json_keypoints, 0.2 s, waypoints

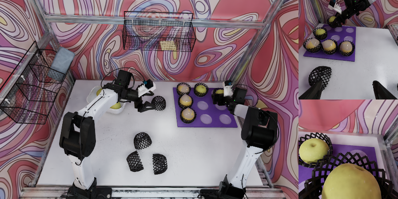R 555 -410 87, 84 7 -53, 9 -100 2, 89. L 397 25 223, 9 -89 -45, -99 -11 2, 80. Camera -121 54 886, 62 -2 -78, 1 -100 3
{"right": {"points": [453.9, -418.3, 150.7, 550.1, -356.2, 85.4, 560.0, -464.4, 87.7]}, "left": {"points": [385.2, 131.2, 277.0, 346.6, 19.0, 223.5, 446.4, 30.5, 221.7]}}

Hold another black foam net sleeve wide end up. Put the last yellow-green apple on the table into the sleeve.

{"right": {"points": [482.2, -428.5, 136.2, 591.4, -397.2, 73.9, 579.2, -494.2, 80.8]}, "left": {"points": [385.2, 131.2, 277.0, 346.8, 19.0, 223.6, 446.2, 30.5, 221.8]}}
